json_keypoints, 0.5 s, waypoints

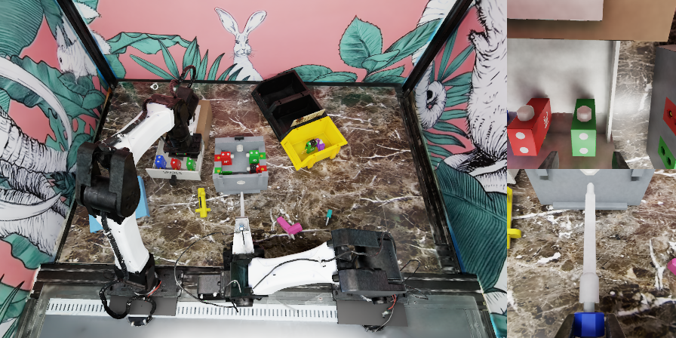R 107 38 72, 76 6 -65, 7 -100 0, 21. L 358 218 87, 2 0 -100, -4 -100 0, 40. Camera -97 6 875, 47 1 -88, 2 -100 0
{"right": {"points": [16.5, 31.5, 150.4, 105.9, 58.7, 72.4, 108.9, 18.1, 72.3]}, "left": {"points": [356.0, 218.1, 206.5, 357.3, 188.0, 86.6, 359.6, 247.5, 86.5]}}

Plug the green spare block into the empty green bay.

{"right": {"points": [16.8, 31.4, 150.8, 106.8, 48.1, 72.6, 108.3, 28.2, 72.6]}, "left": {"points": [357.8, 218.3, 176.2, 359.2, 188.1, 56.3, 361.1, 248.1, 56.2]}}
